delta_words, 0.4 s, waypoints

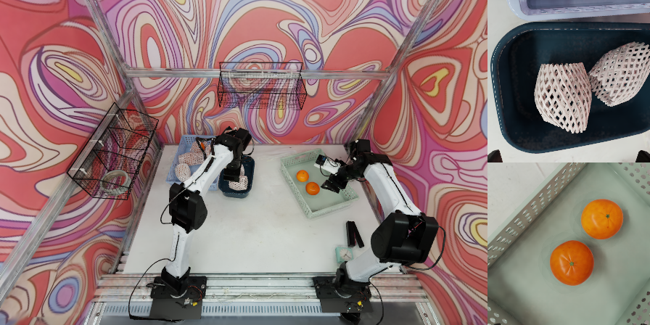R 356 699 488, -30 88 37, 51 -18 84, 82. L -47 709 535, -6 96 28, 11 -27 96, 83. Camera 882, 0 77 64, 100 0 0

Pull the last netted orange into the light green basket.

done
